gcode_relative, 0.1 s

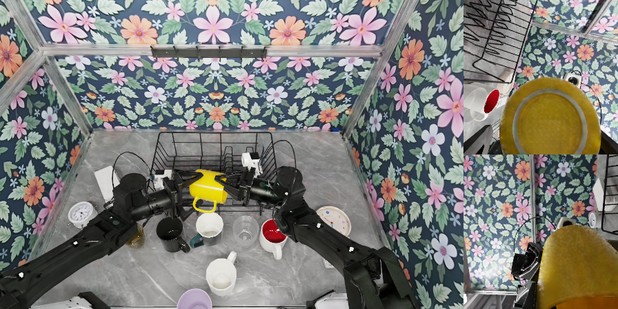R 293 -31 291, 27 96 5, -1 5 -100, 7. L 291 30 250, 48 -85 -21, 28 -8 96, 95. Camera -115 -57 900, 63 -1 -78, -1 -100 1

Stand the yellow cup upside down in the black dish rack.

T1 G91 G1 X0.0 Y0.0 Z0.0 A0.0 B0.0 C0.0 S0.0
T2 G91 G1 X0.8 Y-1.8 Z-1.3 A0.4 B0.3 C0.0 S95.2
